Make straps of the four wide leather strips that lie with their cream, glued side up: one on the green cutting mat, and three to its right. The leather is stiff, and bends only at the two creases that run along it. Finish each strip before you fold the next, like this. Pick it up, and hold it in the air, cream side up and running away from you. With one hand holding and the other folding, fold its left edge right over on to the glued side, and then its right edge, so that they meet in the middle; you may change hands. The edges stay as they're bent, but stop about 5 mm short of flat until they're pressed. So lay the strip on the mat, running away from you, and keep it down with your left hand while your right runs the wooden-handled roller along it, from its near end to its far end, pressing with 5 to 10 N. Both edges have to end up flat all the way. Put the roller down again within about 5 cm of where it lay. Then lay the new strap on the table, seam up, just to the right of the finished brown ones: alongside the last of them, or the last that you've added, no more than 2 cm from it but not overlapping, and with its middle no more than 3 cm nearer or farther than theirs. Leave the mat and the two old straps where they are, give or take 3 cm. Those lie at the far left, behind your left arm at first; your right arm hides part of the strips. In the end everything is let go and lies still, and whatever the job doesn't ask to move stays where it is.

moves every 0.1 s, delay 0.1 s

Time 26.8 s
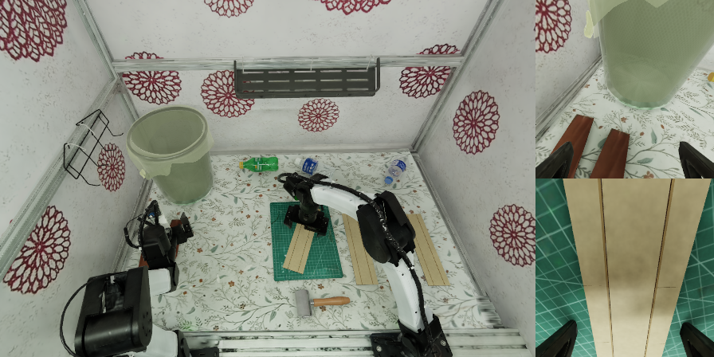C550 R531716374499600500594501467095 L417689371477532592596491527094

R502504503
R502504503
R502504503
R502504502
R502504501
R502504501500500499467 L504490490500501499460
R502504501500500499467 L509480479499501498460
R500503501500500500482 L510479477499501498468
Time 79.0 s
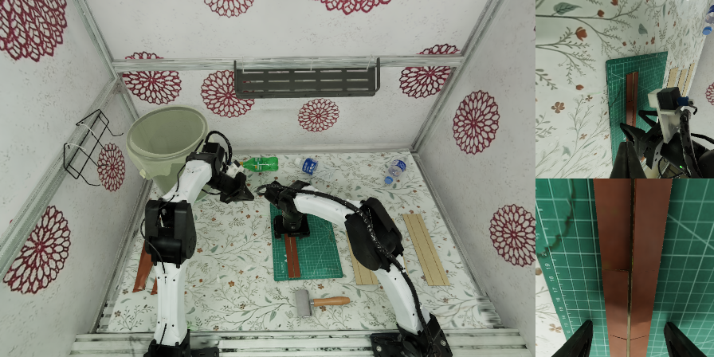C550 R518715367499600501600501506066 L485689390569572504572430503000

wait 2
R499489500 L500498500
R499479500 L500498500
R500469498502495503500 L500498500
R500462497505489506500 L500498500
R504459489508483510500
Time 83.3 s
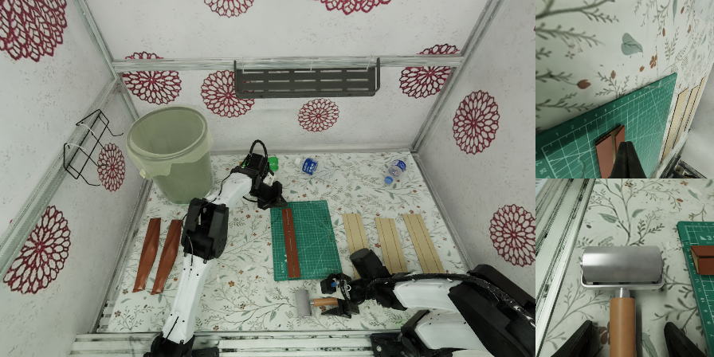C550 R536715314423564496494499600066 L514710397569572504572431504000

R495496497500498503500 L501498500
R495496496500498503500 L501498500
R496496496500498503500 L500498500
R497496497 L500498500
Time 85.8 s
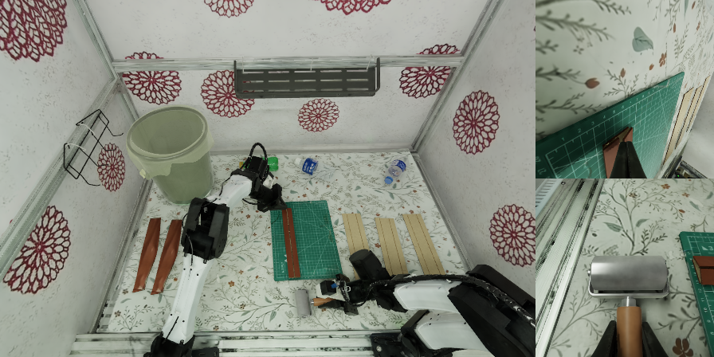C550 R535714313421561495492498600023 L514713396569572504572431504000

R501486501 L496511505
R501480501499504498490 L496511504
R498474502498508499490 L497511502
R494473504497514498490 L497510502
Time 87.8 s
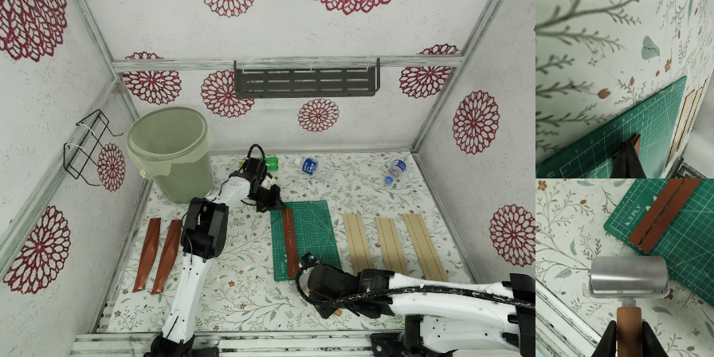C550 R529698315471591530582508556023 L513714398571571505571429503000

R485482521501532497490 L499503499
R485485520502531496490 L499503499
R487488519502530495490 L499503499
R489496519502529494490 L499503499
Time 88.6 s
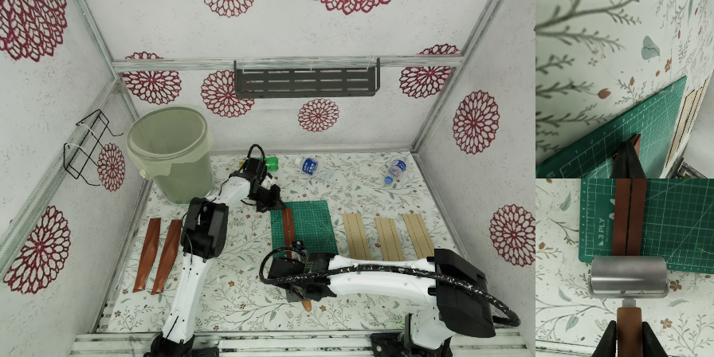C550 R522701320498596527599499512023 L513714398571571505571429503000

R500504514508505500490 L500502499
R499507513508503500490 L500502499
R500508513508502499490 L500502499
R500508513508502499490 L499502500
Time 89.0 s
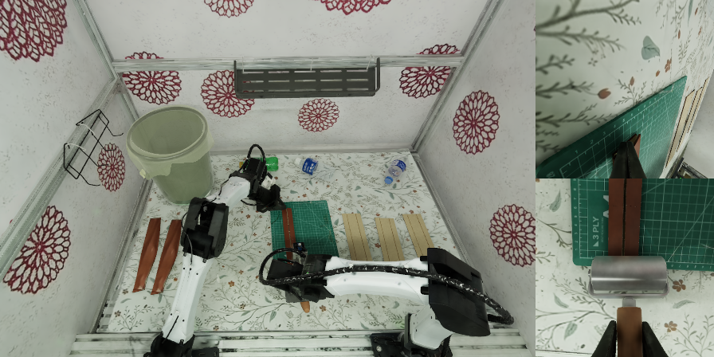C550 R522703320498596527600499509023 L513714398571571505571429503000

R499507514508502499490 L499502499
R499509514508502499490 L499502499
R499511514508501499490 L499502499
R499509514508501499490 L499502499
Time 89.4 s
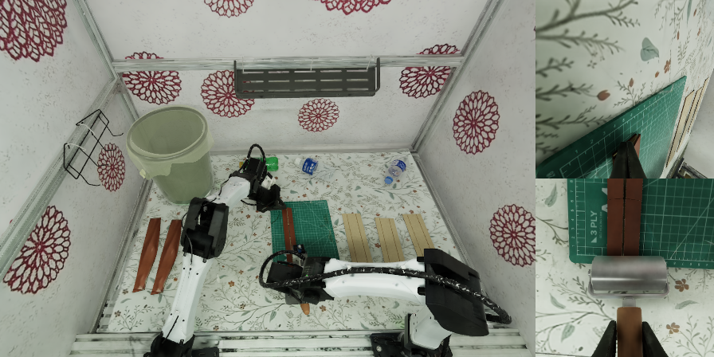C550 R522705319499596527600499509023 L513714398571570506570429503000

R499505516508502500490 L499502498
R499506516508502500490 L499502498
R499505516508502500490 L499502498
R499505516508502500490 L499502498
R499505516508502500490 L499502498
R499505516508502500490 L499502498
R499505516508502500490 L499502498
R499505516508502500490 L499502498
R499505516508502500490 L499502497
R499505516508502500490 L499502498
R499495511508502500490 L499502498
R499485507508502500490 L499502498
R499481512508502500490 L499502498
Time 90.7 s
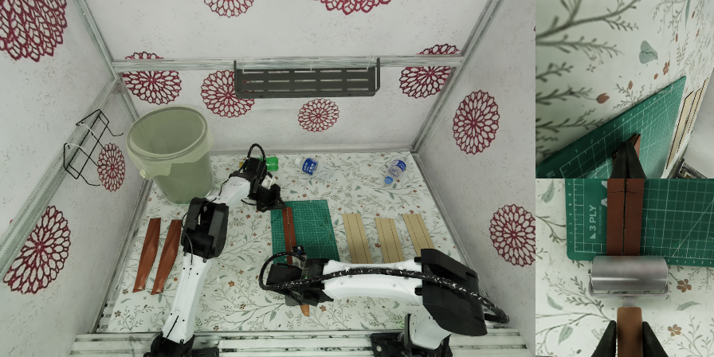C550 R522706319499596527600499509023 L513714398571570506570429502000

R499478519508502500490 L499502498
R497479520508501500490 L499502498
R497483519508501501490 L499502497
R499491517508500500490 L499502498
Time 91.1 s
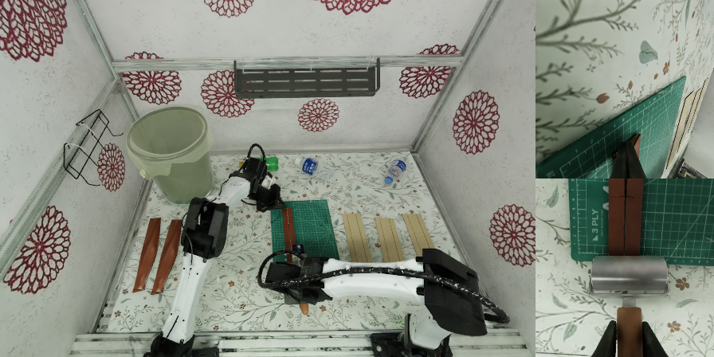C550 R521704319499596527600499507023 L513714398571570506570429502000

R500498515508500500490 L499502498
R500498515508500500490 L499502498
R501501514508500499490 L499502498
R501503514508500499490 L499502498
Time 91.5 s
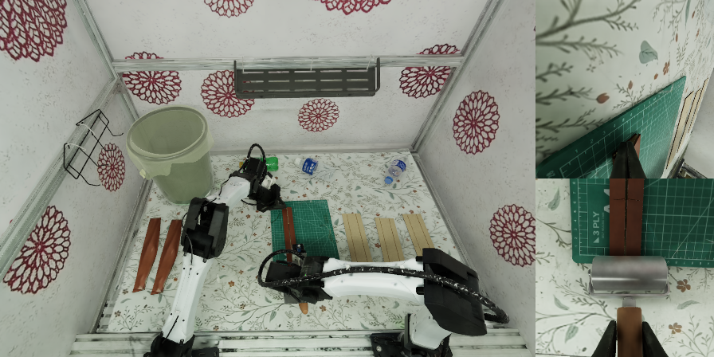C550 R521704320498596528600500507023 L513714398571570506570429502000

R501505514508500499490 L499502497
R501504514508500498490 L499502497
R501506515508500498490 L499502498
R501507516508501498490 L499502498
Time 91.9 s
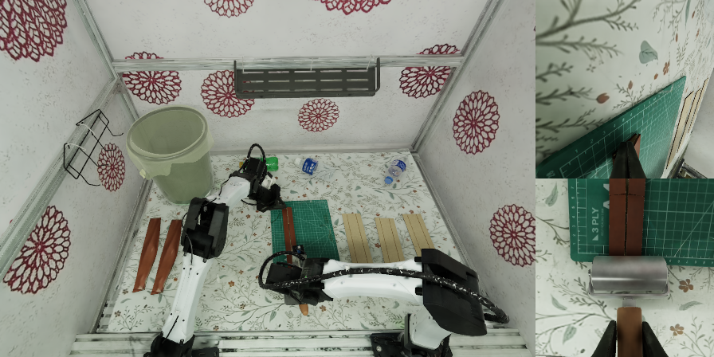C550 R521706319498596527600500508023 L513714398571570506570429502000

R501506517508501499490 L499502498
R501506517508501499490 L499502498
R501506517508501499490 L499502498
R501506517508501499490 L499502498
R501506517508501499490 L499502498
R501506517508501499490 L500502497
R501506517508501499490 L500502498
R501506517508501499490 L499502498
R501506517508501499490 L499502498
R501494513508501499490 L499502498
R502483509508501499490 L499502498
R501480517508501499490 L499502498
R500478526509501499490 L499502498
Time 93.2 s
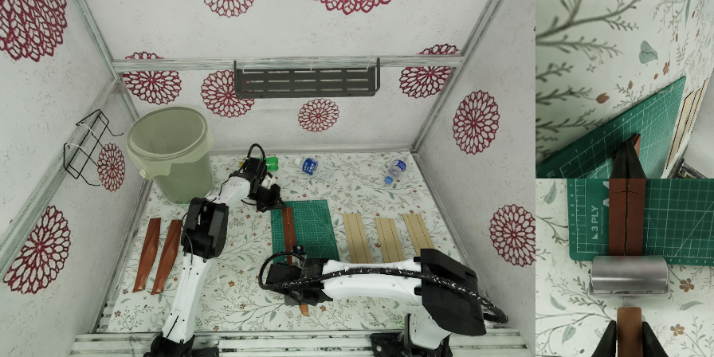C550 R522706319499596527600499508023 L513714398571570506570429502000

R498479527509501500490 L499502498
R498487524509500500490 L499502498
R499495519508499500490 L499502498
R499497516508499499490 L499502498
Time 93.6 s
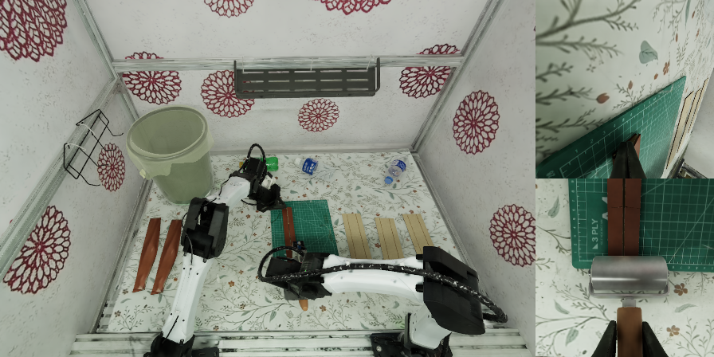C550 R521704321499596527600499507023 L513714398571570506570429502000

R500501515508500499490 L499502498
R501504515508500499490 L499502498
R502506515508500498490 L499502498
R502506514507500498490 L499502498
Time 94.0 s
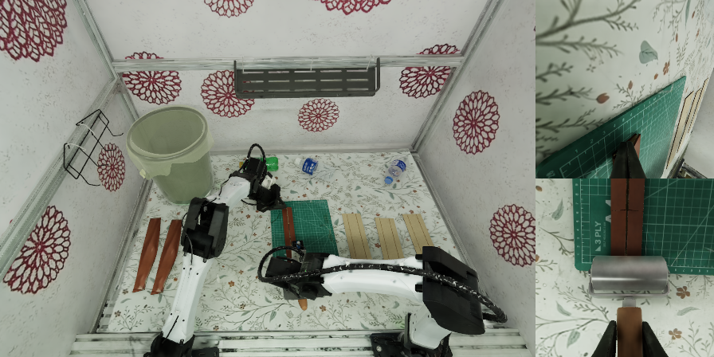C550 R521704322498596529600500507023 L513714398571570506570429502000

R502508511505500498490 L500502497
R502511510504500498490 L499502498
R503513509504500497490 L499502498
R503512507503500497490 L499502498
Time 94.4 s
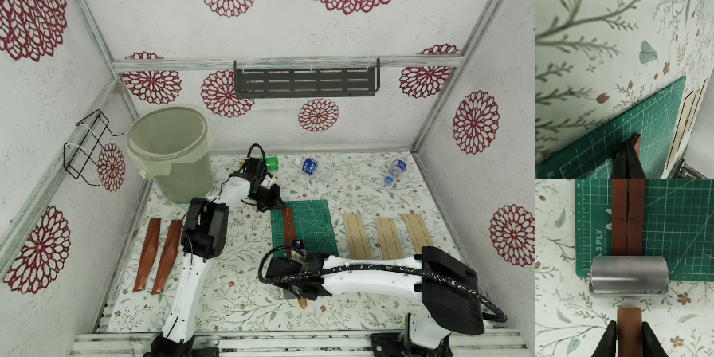C550 R520704324497595532600501507023 L513714398571570506570429502000

R503510506502500497490 L499502498
R504509504501499497490 L499502498
R504509504501499497490 L499502498
R504509504501499497490 L499502498
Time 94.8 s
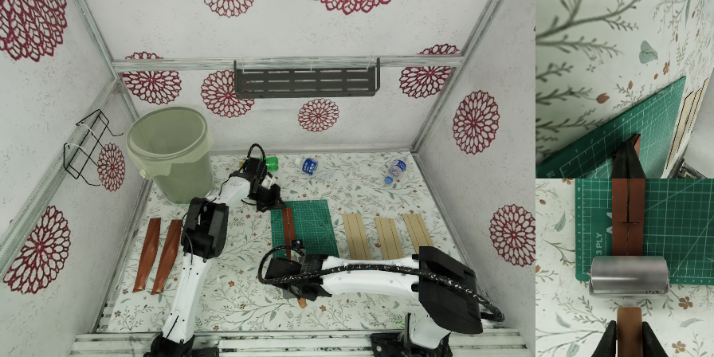C550 R520705325497594534600501507023 L513714398571570506570429502000

R504509503500499497490 L499502498
R504509503500500497490 L499502498
R504508501 L500502498
R505507498498500497490 L500502497
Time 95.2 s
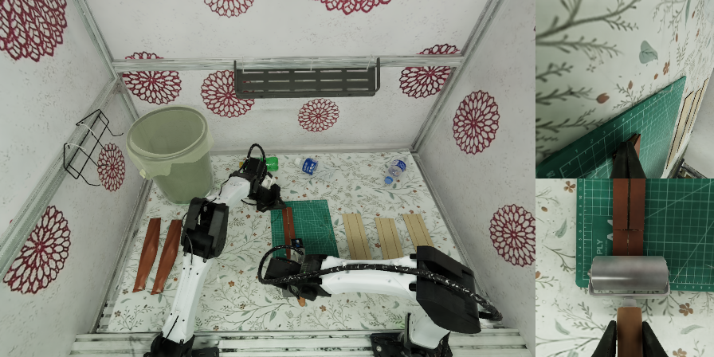C550 R520705326497593537600500507023 L513714398571570506570429502000

R505507496497500497490 L499502498
R506506495496500497490 L499502498
R506506495496500497490 L499502498
R503506501497499498490 L499502498
R501506508497499498490 L499502498
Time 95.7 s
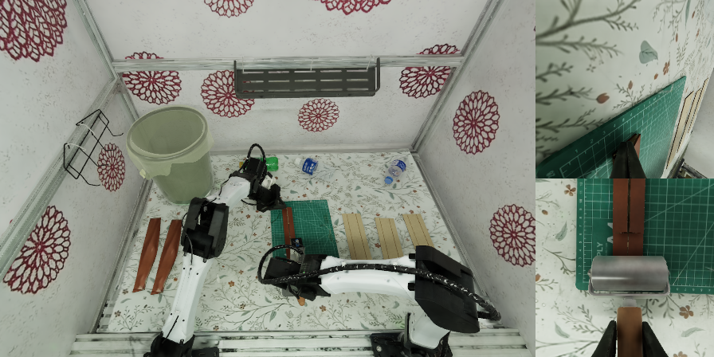C550 R520705327498593538600500507023 L513714398571570506570429502000

R499506514496499498490 L499502498
R498506516496500498490 L499502498
R498505519496499498490 L499502498
R498504520496499498490 L499502498
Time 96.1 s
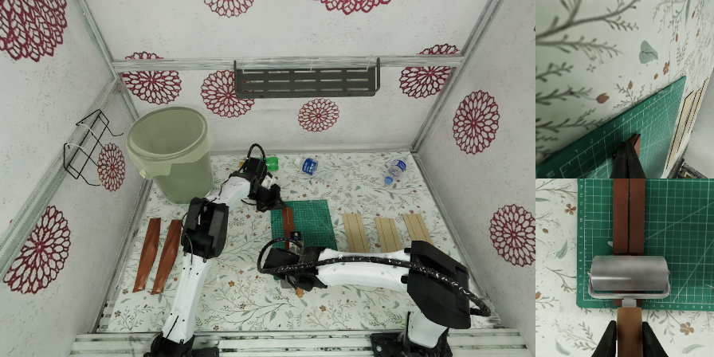C550 R519706333498592539600500506023 L513714398571570506570429502000

R498504522495498499490 L499502498
R498504525496498499490 L499502498
R498505533 L499502497
R498505538 L499502497
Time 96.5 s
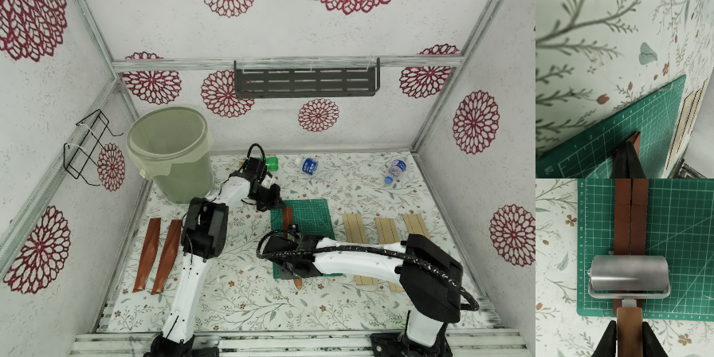C550 R519705339498594534600499508023 L513714399571570506570429502000

R498504537 L499502497
R499502530 L499502497
R499501525498498498490 L499502497
R499501525497498499490 L499502497
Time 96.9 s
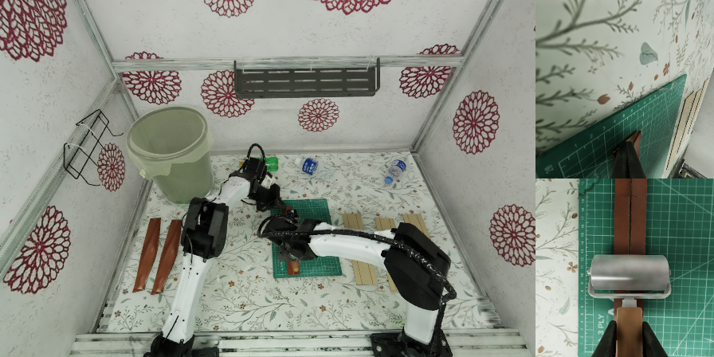C550 R518706352498593537600500506023 L513714399571570506570429502000

R499500526497499499490 L499502497
R499501531 L499502497
R499501532 L499502497
R499500528 L499502497
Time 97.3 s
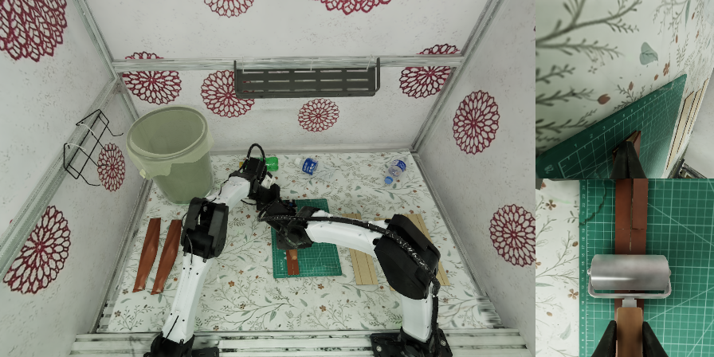C550 R517706361498593536600500506023 L513714399571570506570429502000

R499500524498498499490 L499502497
R500501521497498499490 L499502497
R500501512497498499490 L499502497
R500502510497499499490 L499502497
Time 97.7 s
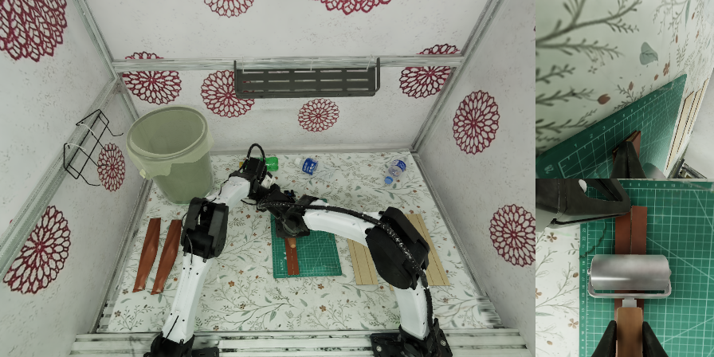C550 R517706370498593537600500506023 L513714399571570506570429502000

R500503510 L499502498
R500503510 L499502497
R500503506497499499490 L499502498
R501503503497499499490 L499502497
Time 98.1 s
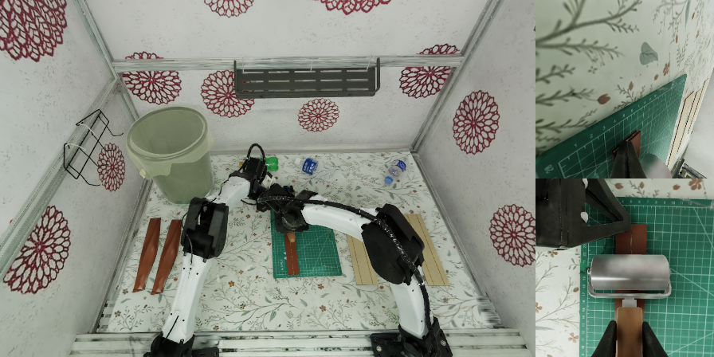C550 R517706375498593537600500507023 L513714399571570506570429502000

R501504502497499499490 L499502498
R501504504496500499490 L499502497
R500505506496500499490 L499502497
R500505505496500499490 L499502498
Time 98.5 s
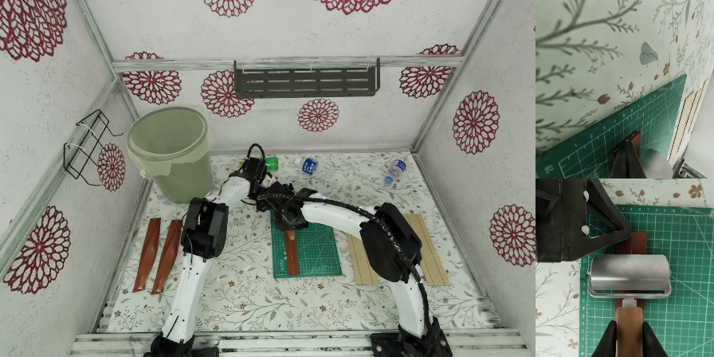C550 R516706377498593538600500507023 L513714399571570506570429502000

R501505500496500499490 L499502498
R501505499497500500490 L499502497
R501505499 L499502497
R501505499 L499502497
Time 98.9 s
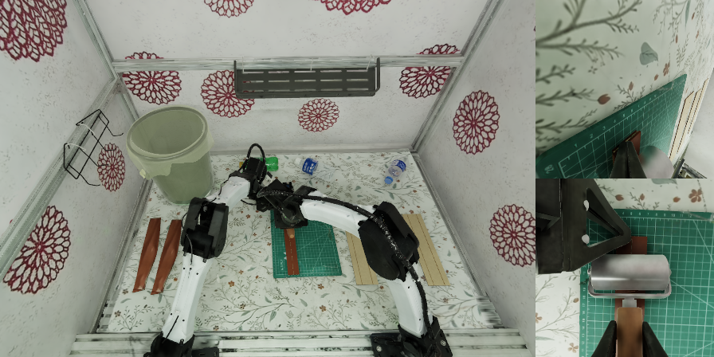C550 R516706378498593537600499507023 L513714399571570506570429502000

R501505499 L499502497
R501505499 L499502497
R501505499 L499502497
R501505499 L499502498
R501505499 L499502497
R501505499 L499502497
R502494495 L499502498
R502482491 L499502497
R510473480498499500490 L499484501
R517463470498497501490 L500466504
R520462463502490503490 L501467505
R518462465506483506490 L503469507503500498500
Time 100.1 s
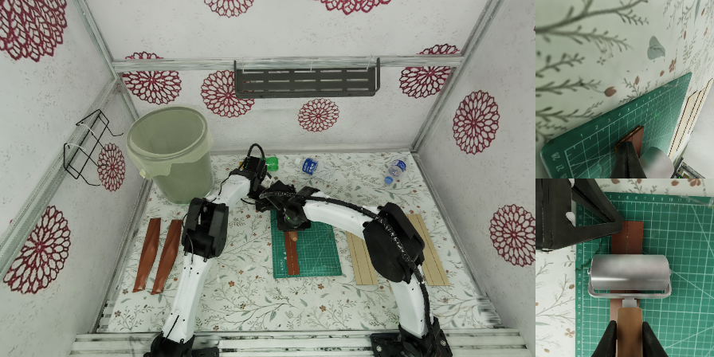C550 R521705370499595530599498510023 L512714397567574501574433508000

R509463473511477510490 L506471509506501496500
R498462482515474514490 L507471513508501495500
R491462488517473516490 L509469516510501494500
R488462491518472518490 L510468517511501493500
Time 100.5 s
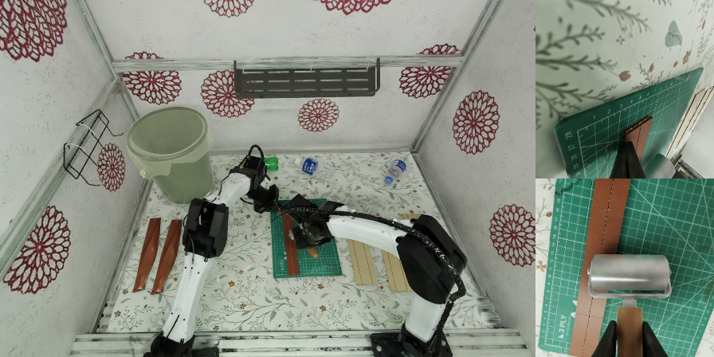C550 R530704356489596527595502531023 L511714395565576499575435511000

R486463491519471518490 L509471516510501493500
R486464490519471518490 L508474512508501494500
R486465491518472519490 L506477509507501495500
R486465492518472519490 L505482505505501497500
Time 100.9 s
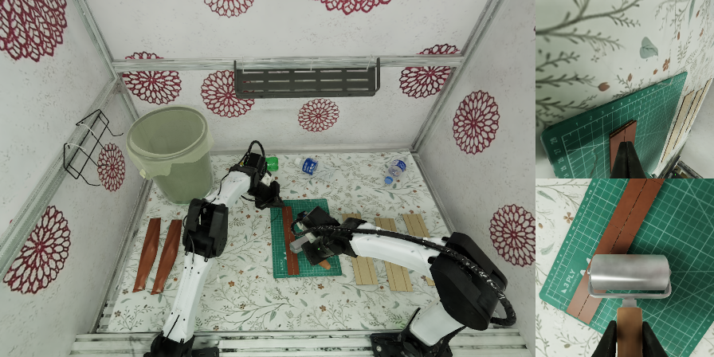C550 R532704347475593526584508553023 L512711398568573502573432507000

R486466491518472520490 L502486502503501498500
R486467489519471520490 L501489501
R485468488518470520490 L500492501
R484468488518470520490 L500496500
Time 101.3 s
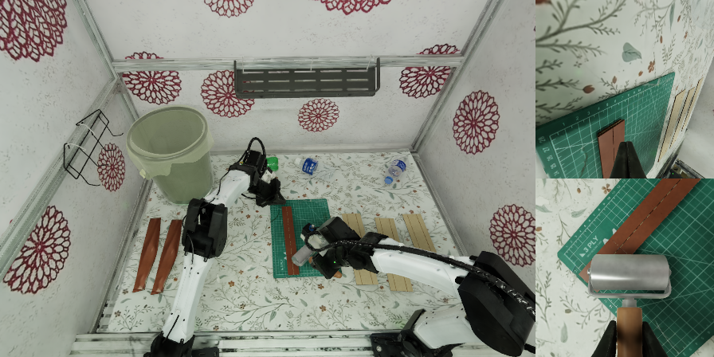C550 R535705337458588522565512575023 L513707399570571504571430504000

R483468488518470521490
R483469486518469521490
R484470484518469521490 L496497496500499504500
R484471483517469521490 L493493492501498508500
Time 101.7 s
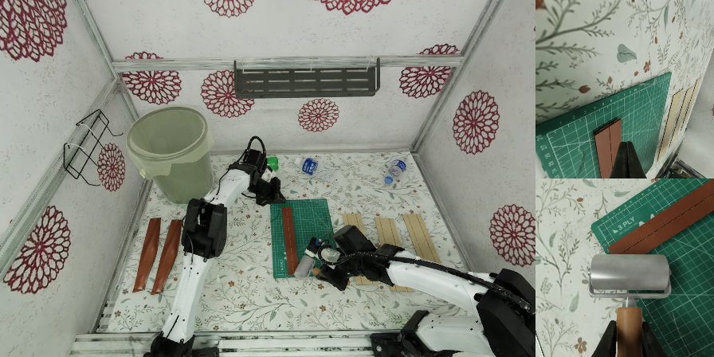C550 R537705330447584515545513588023 L513707399570571504571430504000

R484473482517468521490 L489486483503497516500
R484475481517468521490 L486485474503496523500
R485477479516467521490 L490490465504496528500
R486479477516467522490 L493497461503495530500
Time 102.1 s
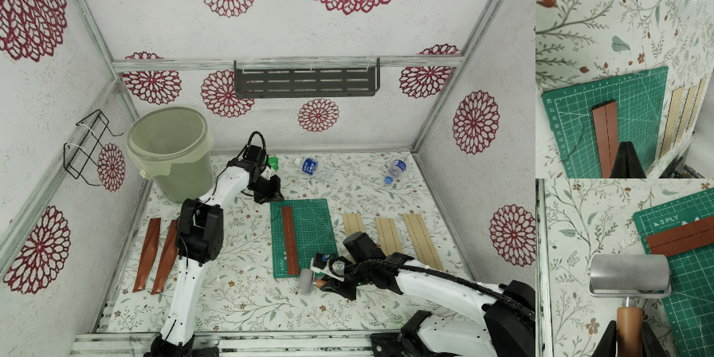C550 R538707321436577502516511598023 L511697394559580511580441500000

R487487476514475520490 L495509459502493531500
R488496475512482518490 L496516460502492532500
R486497485510488515490 L497521463502490532500
R482491497510491514490 L496521469503490530500
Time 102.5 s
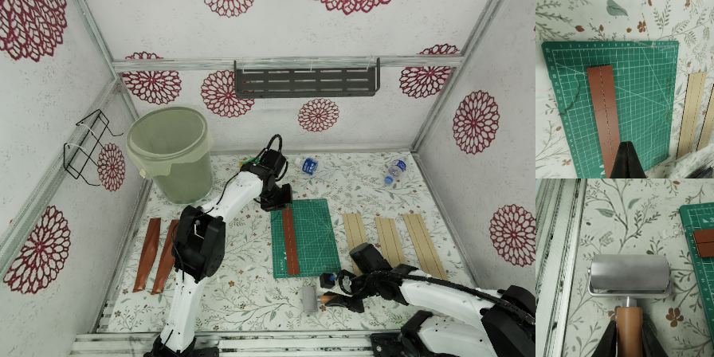C550 R540711312432573495500507600023 L515694381540590516592460497000

R481488504508494512490 L493519477503490526500
R484489504506495511490 L490518482503490523500
R486491503505496509490 L489516486502491520500
R488492503505497508490 L488515488502491518500
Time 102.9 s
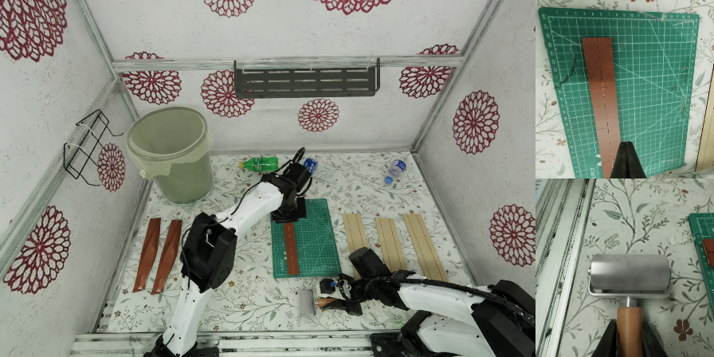C550 R538713312428569495496503600023 L519696373521596521598479498000

R490493502504498507490 L489514490501492516500
R491493502503498506490 L491514491501493514500
R492494502503498505490 L492514492501494513500
R493494502503498504490 L492515494501495512500
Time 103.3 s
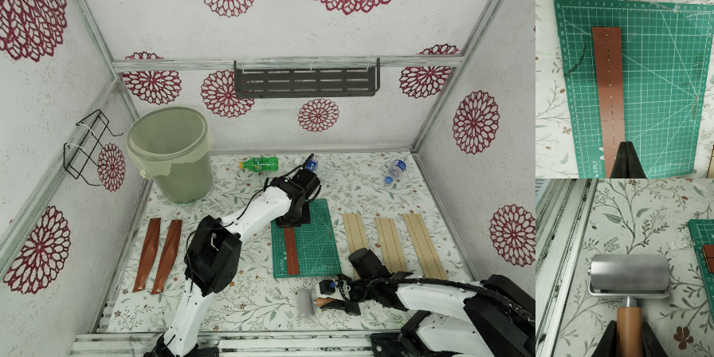C550 R537714312426567495494501600023 L519696369511597523599488501000

R494497501502499504490 L491515497500495511500
R495499501502499503490 L491515499500495509500
R495499501502499503490 L490516500500495508500
R497499501 L490518499499496508500
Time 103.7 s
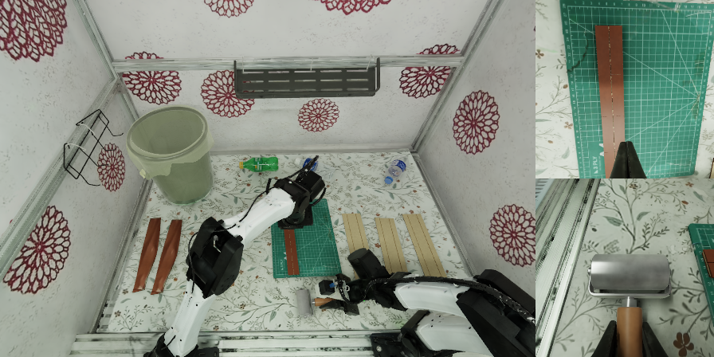C550 R536714313424565494493500600023 L520695368508596525600491502000

R498498500 L490519499498497508500
R499498500 L491519498498497508500
R499498500 L492518499498497507500
R499498500 L495514499498498505500
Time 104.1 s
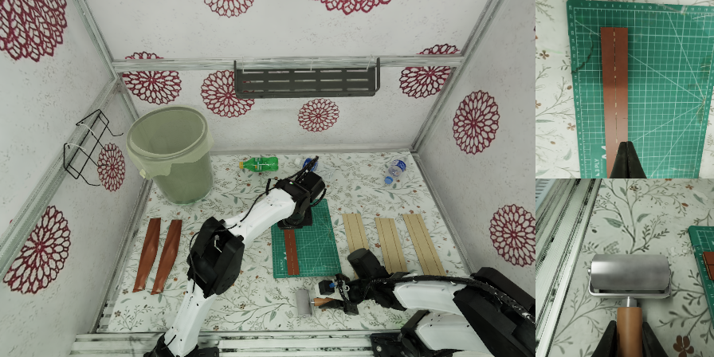C550 R535714313424565494492500600023 L518697368504597526600495504000

L497507499
hold
R499498500 L500498501
R499498501 L501498501
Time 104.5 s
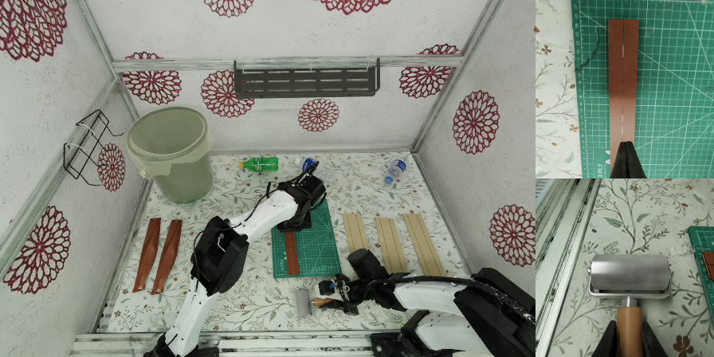C550 R535714313424565495493499600023 L517700368500597524600499506000

L501498500
hold
hold
R499498501
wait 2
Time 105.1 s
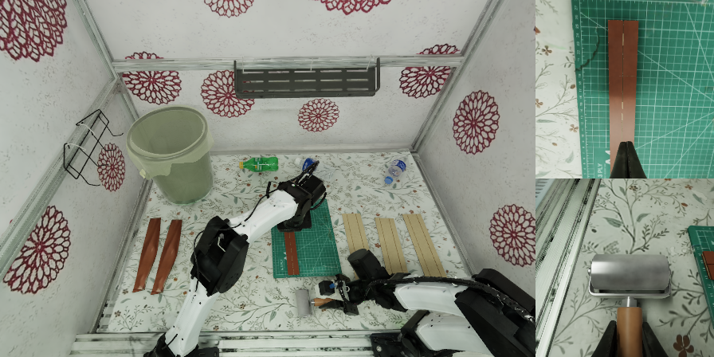C550 R536714312424565495493499600023 L517700368500597525600498506000

R499499501
hold
R499499501
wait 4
R499499501
R499499500
hold
R499499500500500500540 L500499500500500500540
R499499501500500500540 L500499500501500500540
R499499500500500500540 L500499500501500500540
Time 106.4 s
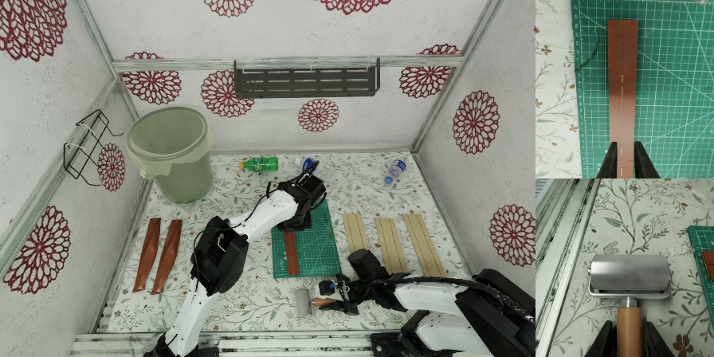C550 R535714313424565495493499600045 L517700368500597524600498506027

R500500499500500500528 L500500500500500500517
R501501498499500499523 L499500500500500500509
R501501498499500499510
R501501498
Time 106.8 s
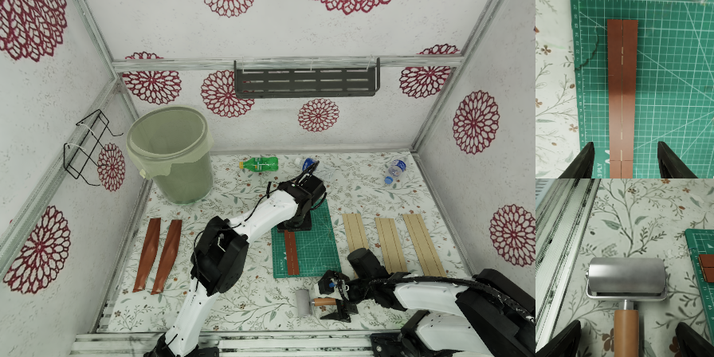C550 R535713313424564495493498600088 L517700368500597524600498506056

hold
hold
R506487500 L497509497494500500500
R510472501 L496518494489501499500
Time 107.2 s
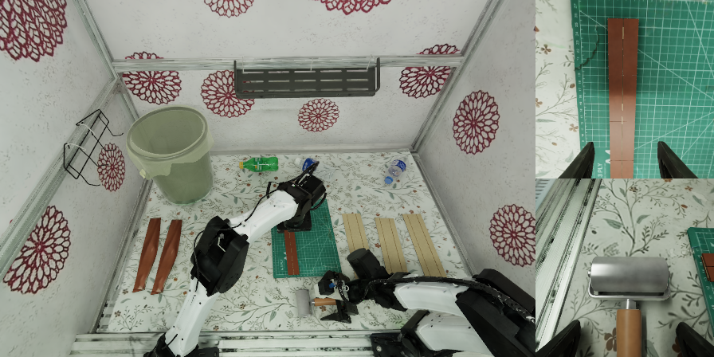C550 R535713312424565495492499600088 L517700368500597524600498506056

R514464505499503499500 L497527495484501499500
R518468505496506497500 L497535497480501499500
R523484506489511491500 L496537499482501500500
R524495508485516488500 L495535495484502501500
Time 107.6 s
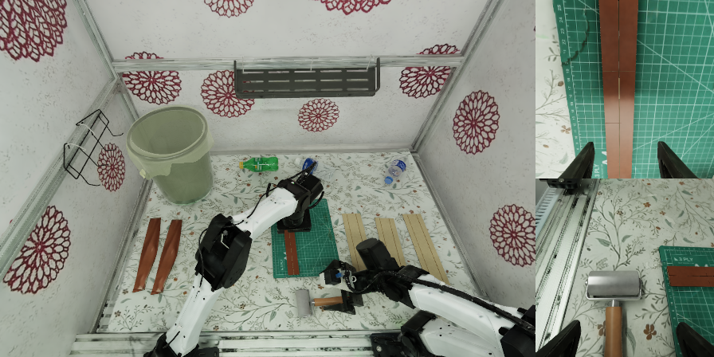C550 R538700317423564502499496600088 L518707368503599511600497506056

R524498515485519487500 L497527493489502501500
R524498520486523486500 L500521496493502500500
R525499524486525485500 L499517498495501500500
R525499526486525485500 L498516499496501501500
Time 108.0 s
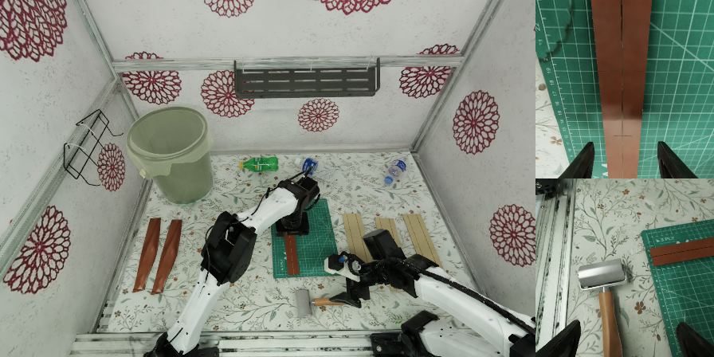C550 R543697322429570506515507599088 L517711366503600504600497505056

R526501527486526485500 L498515500497500501500
R526501528487526486500 L497515500497500501500
R526502528488526486500 L497514500497500501500
R526502528488527486500 L497515500497500501500
